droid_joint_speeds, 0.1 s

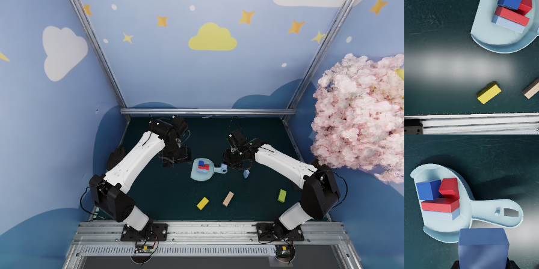R joints 36 89 70 -46 -8 53, 286 -73 134, 24 33 -91, -24 -89 -39, 28. L joints -28 89 92 -86 10 -36, 233 142 222, 2 -20 -98, 12 -97 20, 77. Camera -135 56 869, 64 -1 -77, 0 -100 1

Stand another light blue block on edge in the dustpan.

[0.99, -0.77, -1.39, 1.59, 1.05, 1.48, 0.82, -0.38, 0.82, 0.64, -0.07, 0.41, -1.03, 0.19]
